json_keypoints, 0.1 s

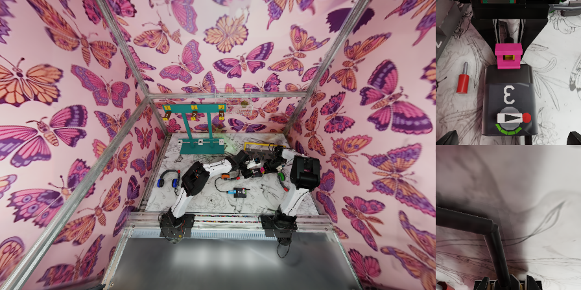R 326 -291 18, -5 40 -91, -99 -15 -1, 27. L 305 -178 80, 12 -72 -69, -99 -16 0, 85. Camera -107 35 872, 63 3 -78, 2 -100 -2
{"right": {"points": [332.9, -339.3, 127.4, 349.7, -287.5, 17.9, 303.1, -294.6, 17.5]}, "left": {"points": [290.6, -92.3, 162.5, 253.3, -186.7, 79.7, 356.7, -169.6, 80.0]}}

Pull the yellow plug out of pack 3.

{"right": {"points": [331.8, -338.3, 128.4, 337.9, -287.7, 18.9, 311.3, -292.0, 18.8]}, "left": {"points": [291.3, -98.4, 152.1, 253.7, -192.9, 69.3, 358.1, -175.5, 69.7]}}
